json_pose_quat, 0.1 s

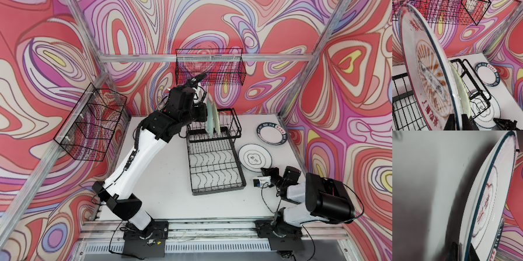R 288 -312 18, 79 28 -55, 52 17 84, 6. L 362 36 435, 75 -49 -44, -39 -87 31, 5. Camera -117 67 877, 63 0 -77, -1 -100 -1
{"right": {"position": [0.288, -0.312, 0.018], "rotation": [0.274, 0.510, 0.716, 0.390], "gripper": 0.006}, "left": {"position": [0.362, 0.036, 0.435], "rotation": [0.239, 0.842, -0.095, 0.475], "gripper": 0.005}}

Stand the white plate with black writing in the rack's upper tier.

{"right": {"gripper": 0.000}, "left": {"position": [0.364, 0.036, 0.412], "rotation": [0.241, 0.840, -0.095, 0.477], "gripper": 0.000}}
